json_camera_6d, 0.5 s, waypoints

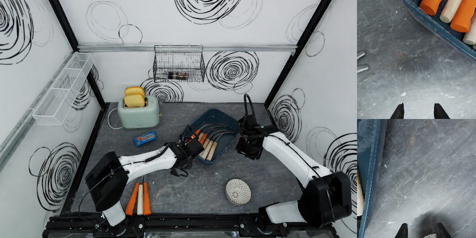R 316 161 821, 12 44 89, 87 38 -30, 31. L 12 205 835, 3 26 96, 99 9 -5, 31. Camera 872, 1 -65 -76
{"right": {"position": [0.316, 0.161, 0.821], "rotation": [0.474, -0.813, 0.339, 0.873, 0.382, -0.305], "gripper": 0.031}, "left": {"position": [0.012, 0.205, 0.835], "rotation": [0.103, -0.961, 0.258, 0.994, 0.093, -0.053], "gripper": 0.031}}

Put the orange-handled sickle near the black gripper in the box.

{"right": {"position": [0.316, 0.161, 0.821], "rotation": [0.474, -0.813, 0.339, 0.873, 0.382, -0.304], "gripper": 0.031}, "left": {"position": [-0.129, 0.282, 0.765], "rotation": [-0.117, -0.982, 0.148, 0.990, -0.103, 0.100], "gripper": 0.031}}
